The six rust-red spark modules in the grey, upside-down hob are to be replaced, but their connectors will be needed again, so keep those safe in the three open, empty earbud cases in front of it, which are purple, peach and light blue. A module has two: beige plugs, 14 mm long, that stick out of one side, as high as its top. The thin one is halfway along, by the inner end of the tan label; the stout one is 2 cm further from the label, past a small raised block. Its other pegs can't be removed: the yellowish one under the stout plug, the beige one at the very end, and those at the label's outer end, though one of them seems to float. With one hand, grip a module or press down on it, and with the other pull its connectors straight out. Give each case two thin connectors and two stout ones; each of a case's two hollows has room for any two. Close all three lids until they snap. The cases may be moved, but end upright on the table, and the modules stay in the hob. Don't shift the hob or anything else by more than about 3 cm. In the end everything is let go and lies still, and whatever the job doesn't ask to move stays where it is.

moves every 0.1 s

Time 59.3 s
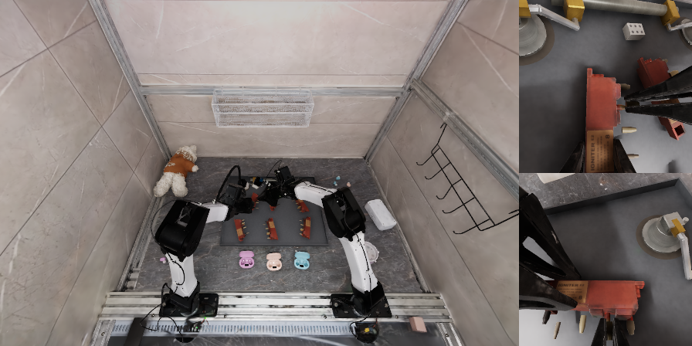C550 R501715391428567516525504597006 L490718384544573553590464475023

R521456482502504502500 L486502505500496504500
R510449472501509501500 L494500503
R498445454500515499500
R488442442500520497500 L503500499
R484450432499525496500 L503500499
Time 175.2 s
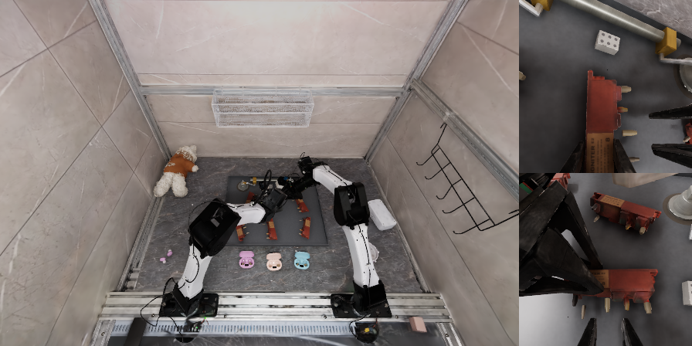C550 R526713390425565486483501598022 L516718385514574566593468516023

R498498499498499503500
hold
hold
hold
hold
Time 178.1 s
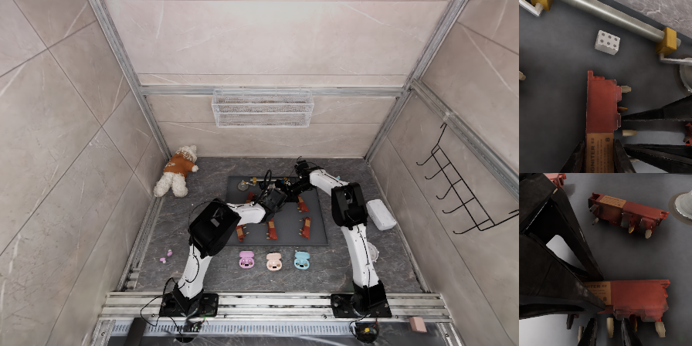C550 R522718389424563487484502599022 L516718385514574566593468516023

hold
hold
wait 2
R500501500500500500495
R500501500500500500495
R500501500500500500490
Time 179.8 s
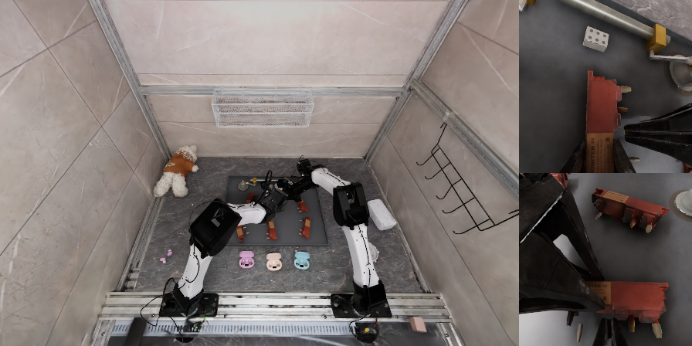C550 R525717389425565486483501598004 L519718385518573566593465513023

R535467504498502502500 L492501501500497502500
R533462490497510503500 L487503501500496504500
R526458474498517505500 L491500502501497502500
R514457449498525505500 L491500501501497502500
R505456444502531505500 L491501501501497502500
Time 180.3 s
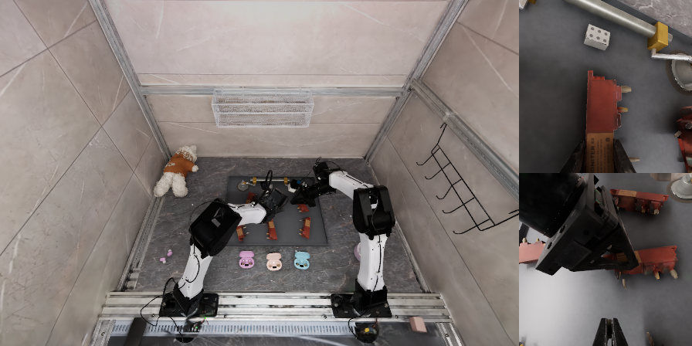C550 R538705375424565495501508600004 L518718385518573566593466514023

R498465443504536504500 L491501501501497502500
R492472447505539502500 L492501501500498502500
R486483450504541500500 L493501500
R483488452502543498500 L495500500
R480496453500546496500 L496500500
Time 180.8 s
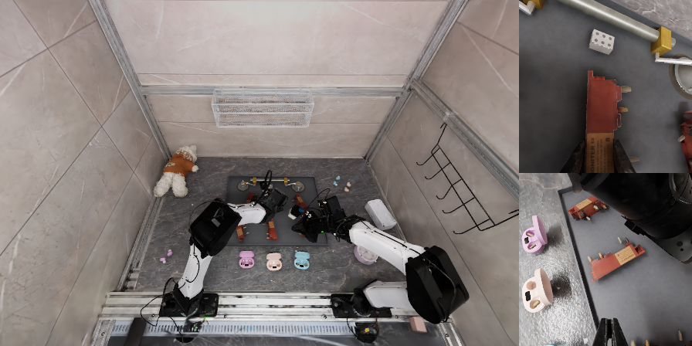C550 R533698340431568524537504593004 L517718386516573566593466515023

R479502453498549495500 L497500500
R479517460497550494500 L497500500
R482530467496551492500 L497500499
R488533482496549492500 L498500499
R491528490498545493500 L498500499
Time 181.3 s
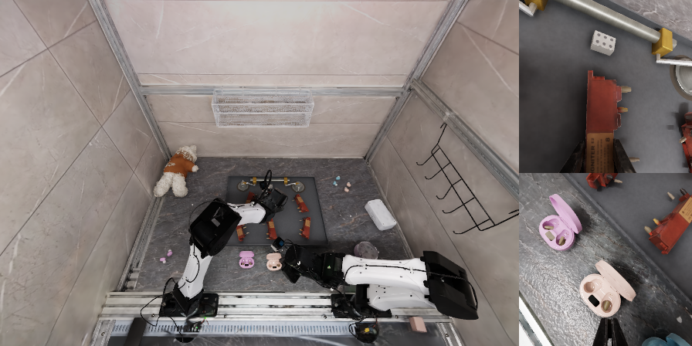C550 R521709313456580541569501573004 L517718386516573567593466515023

R492510504502537498500 L498500499
R491500510504528502500 L498500499
R496497513504519503500
R499498512504512501500
R499498510504507501500
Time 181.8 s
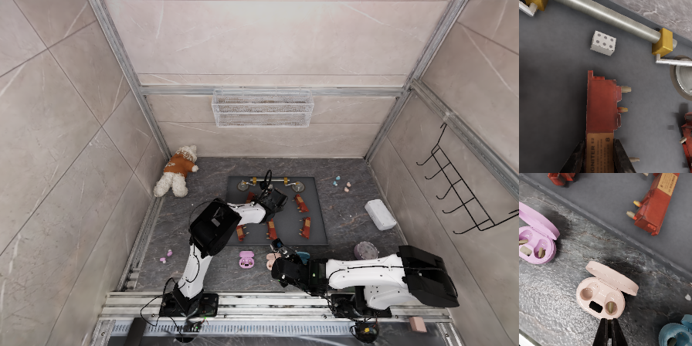C550 R520711313468581550584500554004 L517718386516573567593466515023

R497497509504505500500
R496497509504504500500
R496497508504503500500
R496498507503502500500
R497498505
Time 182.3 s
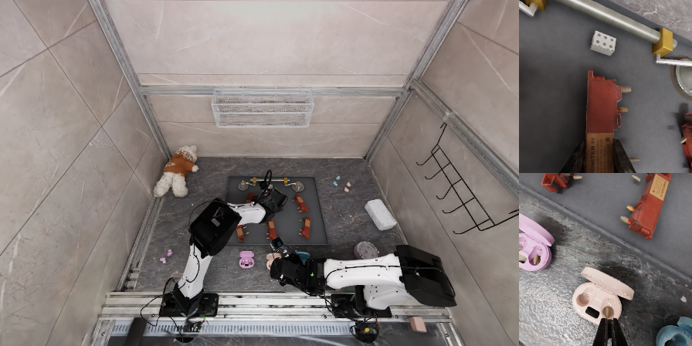C550 R520710315470579553586498551004 L517718386516573567593466515023

R497498503
R497498502
R498499501
hold
hold
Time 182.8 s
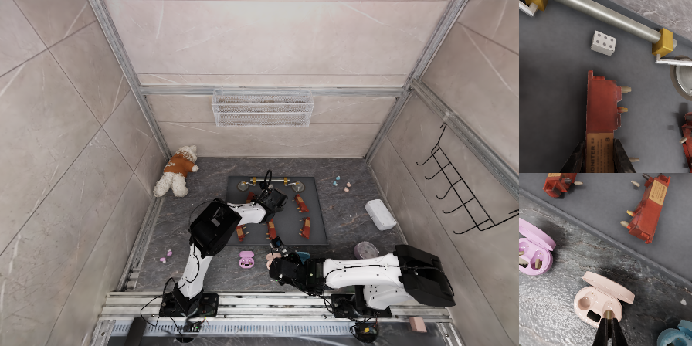C550 R519710316470579554586499550004 L517718386516573567593466515023

hold
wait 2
R500506500
R499511500
R500518499
R501524499
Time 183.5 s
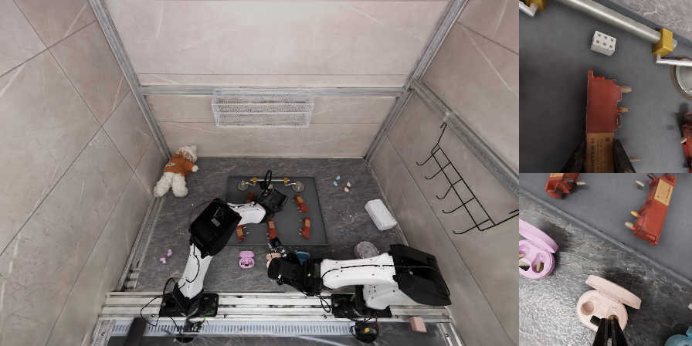C550 R518711316469578554586499550004 L517718386516573567593466515023

R504524498
R504521499
R503512499
R502507499
R503505499
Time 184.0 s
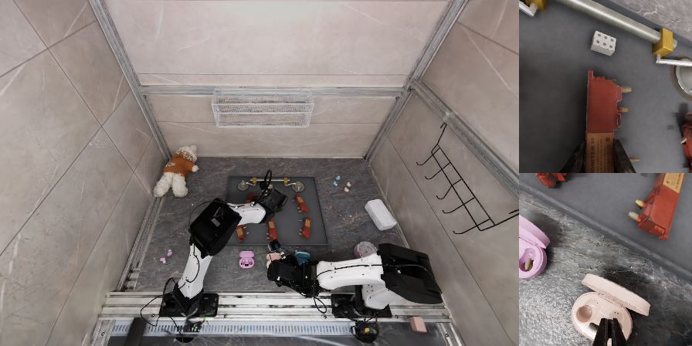C550 R517717316469578554586500550004 L517718386515573567593466515023

R505506498
R506507498
R507507498
R506506499
R504504499
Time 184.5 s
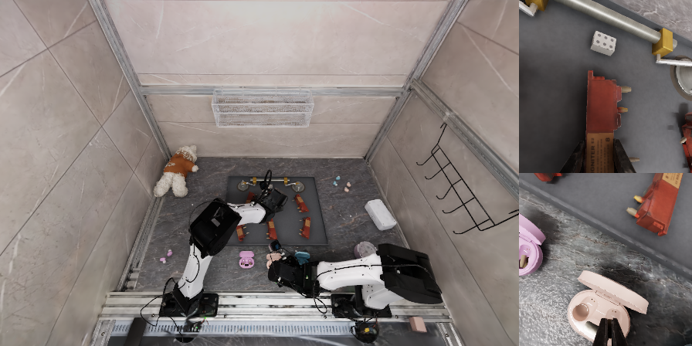C550 R518718316470578554586499550004 L517718386515573567593466515023

R502502499
hold
hold
hold
hold
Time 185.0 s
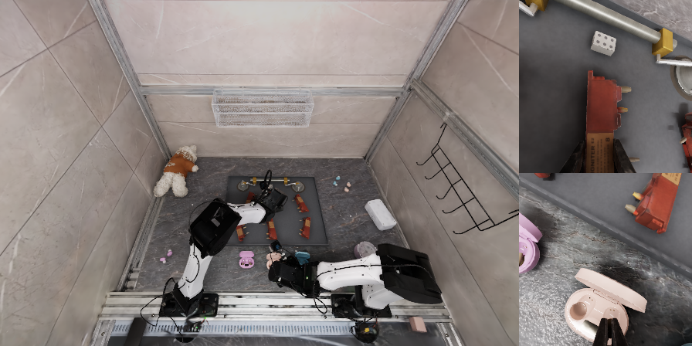C550 R519718316470579554586498550004 L517718386515573567593466515023

R499499499500500500514 L499499499500500500514
R499499499500500500507 L499498499500500500514
R497493500500500501500 L501490500501500499510
R496487501500500503500 L510474505505501495500
R494473501501500504500 L509456506506501494500
